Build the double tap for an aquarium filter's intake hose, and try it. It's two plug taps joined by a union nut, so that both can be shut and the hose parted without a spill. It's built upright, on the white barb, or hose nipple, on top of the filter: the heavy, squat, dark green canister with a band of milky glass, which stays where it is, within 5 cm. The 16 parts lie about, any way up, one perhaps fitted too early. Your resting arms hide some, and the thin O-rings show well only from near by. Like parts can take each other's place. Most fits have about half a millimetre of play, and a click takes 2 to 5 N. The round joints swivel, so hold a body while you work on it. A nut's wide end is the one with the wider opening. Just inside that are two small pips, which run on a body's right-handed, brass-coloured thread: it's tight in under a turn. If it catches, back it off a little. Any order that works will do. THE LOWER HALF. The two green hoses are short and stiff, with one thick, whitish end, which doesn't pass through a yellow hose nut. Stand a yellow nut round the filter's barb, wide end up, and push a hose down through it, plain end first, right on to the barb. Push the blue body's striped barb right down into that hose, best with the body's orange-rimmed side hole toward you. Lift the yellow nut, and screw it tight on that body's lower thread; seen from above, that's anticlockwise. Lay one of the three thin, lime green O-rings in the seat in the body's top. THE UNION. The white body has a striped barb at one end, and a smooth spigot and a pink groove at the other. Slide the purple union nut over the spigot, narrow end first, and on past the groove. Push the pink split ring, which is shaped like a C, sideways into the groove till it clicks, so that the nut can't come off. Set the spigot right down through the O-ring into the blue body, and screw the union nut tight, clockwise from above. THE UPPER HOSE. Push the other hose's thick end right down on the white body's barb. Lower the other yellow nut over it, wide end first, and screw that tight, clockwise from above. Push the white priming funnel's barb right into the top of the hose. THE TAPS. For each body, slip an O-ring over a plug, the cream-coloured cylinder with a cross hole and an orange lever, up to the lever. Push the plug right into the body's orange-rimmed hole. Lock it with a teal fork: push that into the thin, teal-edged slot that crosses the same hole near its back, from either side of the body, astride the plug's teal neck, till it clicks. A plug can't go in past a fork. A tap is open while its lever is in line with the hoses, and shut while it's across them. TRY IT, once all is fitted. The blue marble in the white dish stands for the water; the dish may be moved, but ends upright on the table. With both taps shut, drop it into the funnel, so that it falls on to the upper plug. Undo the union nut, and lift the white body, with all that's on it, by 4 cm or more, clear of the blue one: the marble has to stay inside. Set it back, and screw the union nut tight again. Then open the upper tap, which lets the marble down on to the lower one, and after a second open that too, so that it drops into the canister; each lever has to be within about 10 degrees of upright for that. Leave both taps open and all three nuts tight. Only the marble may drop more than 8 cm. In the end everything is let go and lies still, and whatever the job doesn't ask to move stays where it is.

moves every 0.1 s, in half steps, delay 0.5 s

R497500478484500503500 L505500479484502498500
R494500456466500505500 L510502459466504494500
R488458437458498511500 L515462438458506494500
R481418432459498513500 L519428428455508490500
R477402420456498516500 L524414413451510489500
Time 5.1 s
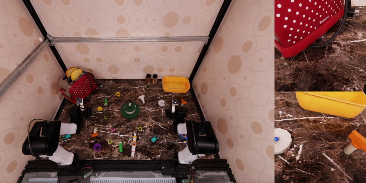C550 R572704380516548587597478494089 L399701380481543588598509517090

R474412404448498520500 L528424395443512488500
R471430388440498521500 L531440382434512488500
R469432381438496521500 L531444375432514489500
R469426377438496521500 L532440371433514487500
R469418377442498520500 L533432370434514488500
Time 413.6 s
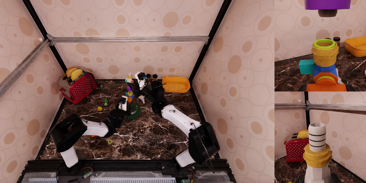C550 R489633382424498565565500576031 L487672377535500594594501465045

R493532502
R494528500
R496516499
hold
R500494500
R502496501
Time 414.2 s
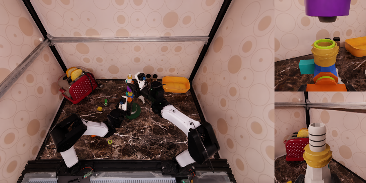C550 R489635382424499565565500576031 L487672377535500594594501465045

hold
hold
hold
R500502500501500498490
R497508501501500496490
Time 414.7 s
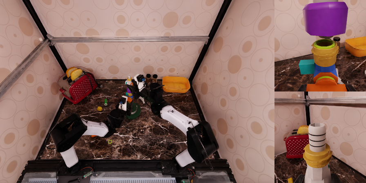C550 R488638382424501565565501576031 L487672377535500594594501465045

R497512501
R496514501
R496516501
R496516501
R497516501499500497490
R499518502497500497490
R499516502
R499516502
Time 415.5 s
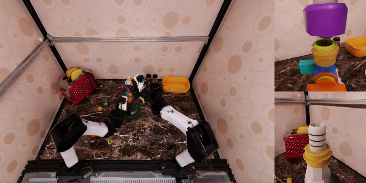C550 R488639382424501565565499576031 L487672377535500594594501465045

R499516502
R499514502
R499510502
R499510502
R499508502
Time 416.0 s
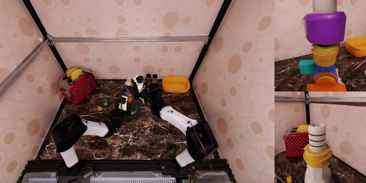C550 R488640382424502565565499576031 L487672377535500594594501465045

R499508502
R499506502
R500506500
hold
hold
hold
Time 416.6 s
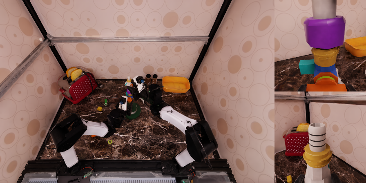C550 R488641382424502565565499576031 L487672377535500594594501465045

hold
R500498500
R500498500504500501490
R500502500
R502506501
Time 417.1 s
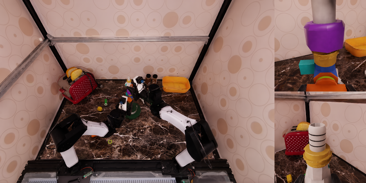C550 R487642382424503565565499576031 L487672377535500594594501465045

R502512501
R502516501
R501518503
R501514503
R503510503498500499490
R503508503
R503508503
R501508503
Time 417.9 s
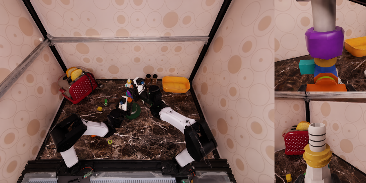C550 R488645382424502565565499576031 L487672377535500594594501465045

R499508502
R499508502
R499508502
R501508503
R499508502
R500508500
R498508499
R500506500
R500506500
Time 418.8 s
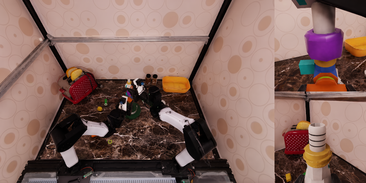C550 R488646382424502565565498576031 L487672377535500594594501465045

R500506500
R500506500
R501504498
R504500499499500502490
R503500499499500502514
R503500499499500502514
R503500499499500502511
R503494499
R503488499
R503488499
R503486499
R503486499
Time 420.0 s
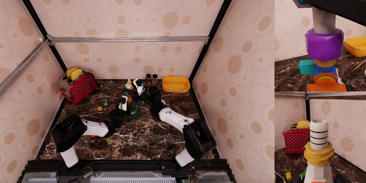C550 R487647382424503564564499577044 L487672377535500594594501465045

R508488490
R514488479504496501500
R524494468501494498514
R531486460503492497514
R528488457503486491508
R521498457502482484500
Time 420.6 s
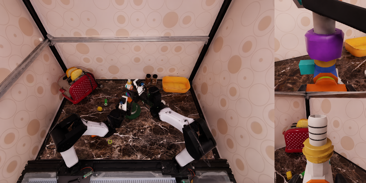C550 R488648382424503564564500576044 L487672377535500594594501465045

R516508461501476479500
R513516462498472476500
R511518463498468476500
R508510465500464477500
R506496466502458482500
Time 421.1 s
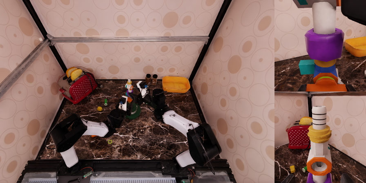C550 R493648377421506561561499579058 L487672377535500594594501465045

R506490466503454484500
R504498472501450485500
R500512475498446487500
R495518483494446492500
R494516487494448498500
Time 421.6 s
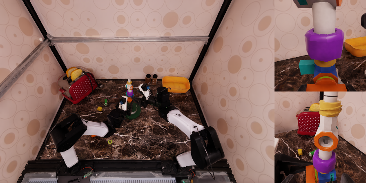C550 R497654373415518549549497587058 L487672377535500594594501465045

R491510495494450504500
R489504500495454509500
R487500508497458514500
R486498510496462518500
R484500516496470518500
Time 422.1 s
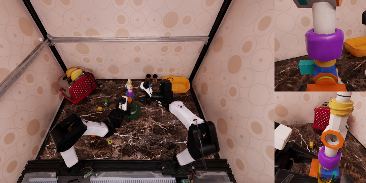C550 R499655373406525522522495597058 L487672377535500594594501465045

R482500521497476516500
R471494517497482514500
R464488511500484511500
R464482506502488511500
R461482501502490507500
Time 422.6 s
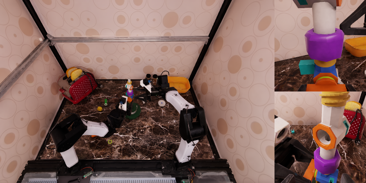C550 R496658379402519501501499600058 L487672377535500594594501465045

R463486496501492504500
R470494494
R473498497
R476502496
R477508494
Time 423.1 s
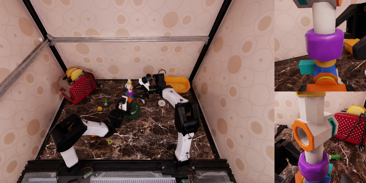C550 R492659383401514495495499600058 L487672377535500594594501465045

R477512492494498498500
R483514494492498497500
R486512497494498498500
R490512499494500498500
R490512499
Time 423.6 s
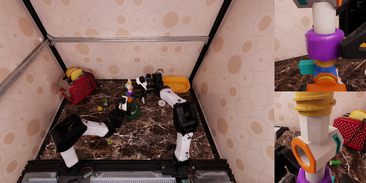C550 R488657382401512493493497600058 L487672377535500594594501465045

R491512497494498498500
R491512497494498498500
R492512497494498498500
R496508499
hold
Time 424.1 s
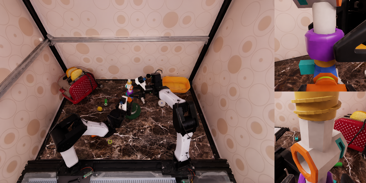C550 R487657382401512493492498600058 L487672377535500594594501465045

hold
R500496500
R499494502
R499494502
R499494502
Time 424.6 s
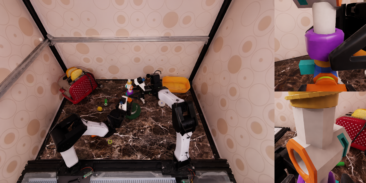C550 R486659382401512492492500600058 L487672377535500594594501465045

R499494502
R499496502
hold
hold
hold
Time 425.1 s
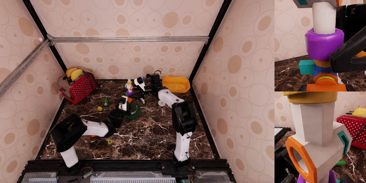C550 R486659381401512491492502600058 L487672377535500594594501465045

R500498500502500501472
R500500500502500501472
R500500500502500501485
R500500500500500500491
R500500500502500501491
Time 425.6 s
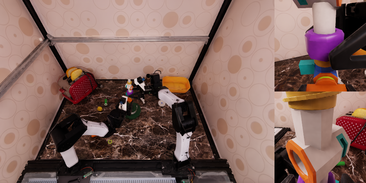C550 R486659382401512491492501600058 L487672377535500594594501465045

R500500500502500501491
hold
hold
R502498513502514501490 L493504502496486499490
R504496525501526503490 L486510504491472495490
R507500523499540502490 L490510503493460495490
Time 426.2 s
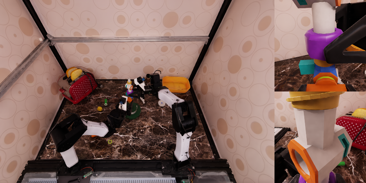C550 R486659382401512491491501600040 L487672377535500594594501465045

R509502524496550501490 L493508502494454498490
R508502513494544498490 L502506501496462499490
R505502504494532498490 L511504500496474499490
R506502502494522498533 L508504501498484499490
R508502503494516498533 L506502502497492501490
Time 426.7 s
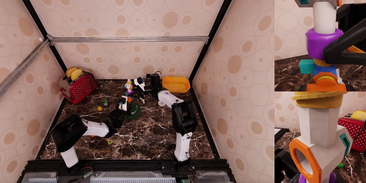C550 R486659382401510494494498600040 L486671377530501595595500470046

R506498500494510500521 L504504501
R505488498497506501500 L502504501
R505486493 L504504501
R503488492 L504504501
R503486492 L504504501
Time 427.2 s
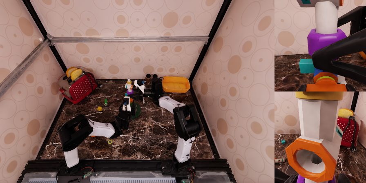C550 R486660383401511513512499599061 L488671376513501599599497487046

R502484494 L504504501
R503490492502494501500 L511502500500514500490
R504500489500488500500 L518498498502530501490
R503506491498484499500 L517498495502544501490
R503506491498480499500 L514498490504558501490
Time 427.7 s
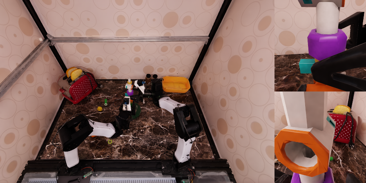C550 R486661383402512516516501599072 L488671377512501599599498488046

R501504496501478498500 L514498490501568503490
R502506501501476498500 L515500488503570503490
R503516503496478499500 L513502486503570503490
R505528504492478497500 L514504484502568505490
R504534501492478497500 L512504483502568505490
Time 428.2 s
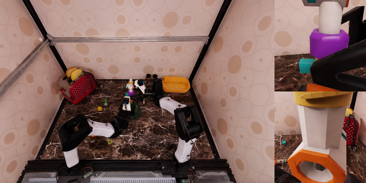C550 R486659381401511512512501599072 L489671377519501598598497481045

R504528501492478497500 L511504481502568505490
R506526500494478498500 L510506478502568505490
R507526498492478499500 L509508474502568505490
R508528496492478499500 L507508473502566505490
R508530494489476500500 L507510475500564506490
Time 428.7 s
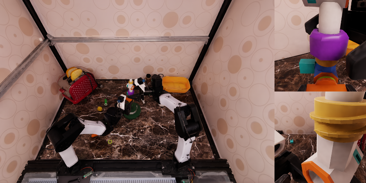C550 R486656380401511501501499600072 L487671378549501587587496451046

R510530491487476500500 L507510479501562504490
R511528487487478500500 L505510479501562504490
R511526487487480502500 L502510482501556504490
R510524491487484502500 L499510485501548504490
R510522495487486502500 L498508487501538504490
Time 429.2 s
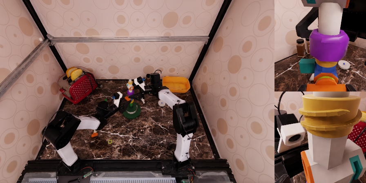C550 R486657380401512490490498599072 L485671379575501566566496425046

R510520495486490504500 L498508487501528503490
R510518497486492504500 L497508490501522503490
R509518499486494504500 L495506496504518501490
R505514510490494505500 L493504502504516501490
R506514508490496505500 L492504499504512501490
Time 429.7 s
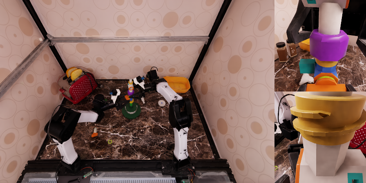C550 R486657380403514480479496598072 L485671380591501542542496410046

R507516505487496506500 L493504495501510503490
R508518501483498505500 L494504494501508503490
R508516503485498505500 L496504494501506503490
R505516504485500505500 L495504496
R506514506485500505500 L495504496
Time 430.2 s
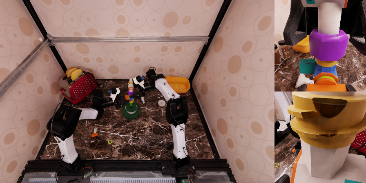C550 R486657381404516476475494597072 L484671381594501533533497406046

R504514506488500504500 L494504498
R503512503489500502500 L496504499
R500504500493500502500 L498504499
R499494497 L498504499
R499492497 L498504499
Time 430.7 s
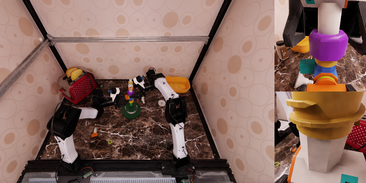C550 R486658381404515475474495596072 L484671381595501531531497405046

R499494497 L498504499
R501494498 L498504499
R501496496 L498504499
R501496496 L498504499
R501496496 L498504499
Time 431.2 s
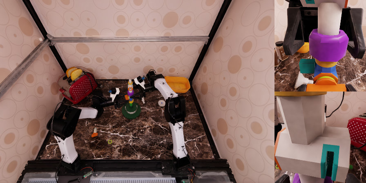C550 R487660382404512474474500597072 L484671380595501530530498405046

R501492496
R501490498 L498504499
R501490498
R501490498504500499460
R501494498503500499460
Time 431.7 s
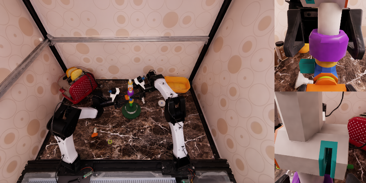C550 R487661382404512474474502597072 L484671380595501530530498405046

R500496500503500499478
R499500502503500499491
R499500502504500499491 L501504498
R499500502504500499491 L501502498
hold
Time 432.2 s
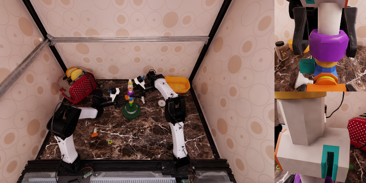C550 R487660381404512474474501597047 L484671381595501530530498405046

hold
R496498524507512498490 L501500504501488498490
R490498545511522498490 L499498510501478498490
R491492539508532501490 L497498509501466498490
R490486535505540504490 L497496509499456497490
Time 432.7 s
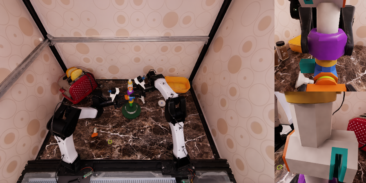C550 R487659381404512474474501597040 L484671381595501530530498405046

R493496525499544504490 L496496505497452497490
R498500518497548503490 L494498506496450499490
R500500523499550504490 L493498508496448499490
R498504529497548503490 L488498511496446499490
R498506529497546503490 L486498510496446499490
R502508526497546503490 L486500510497446497490
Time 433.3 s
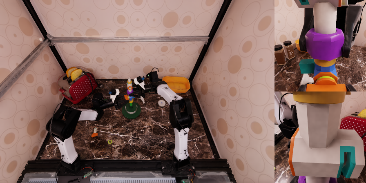C550 R486660382402513485485500599040 L484671381592500540540499408046

R505508523497548501490 L487500508497446497490
R505510521497548501490 L485500505497446497490
R506512519496548501490 L483502505496446499490
R506514519495546502490 L483502505496446499490
R507514517497544503490 L484504503496448499490
